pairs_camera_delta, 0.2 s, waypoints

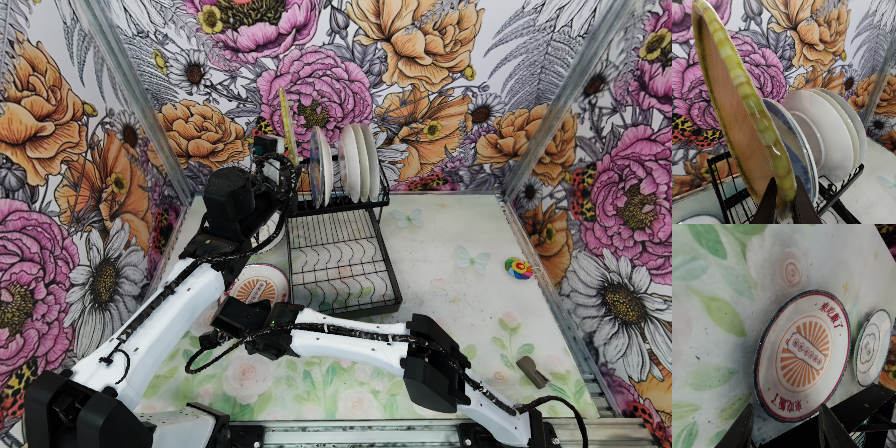R -194 225 726, -38 12 92, -21 -98 4, 45. L -84 -109 627, 45 -64 62, 89 33 -31, 11. Camera 794, 0 -65 -76

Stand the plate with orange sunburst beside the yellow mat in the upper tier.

R: position x=+3 y=+9 z=+8 rotation rx=-0.1 ry=+1.6 rz=-1.9 grip=+1 | L: position x=+0 y=-4 z=-7 rotation rx=+2.1 ry=+0.4 rz=-0.3 grip=-11
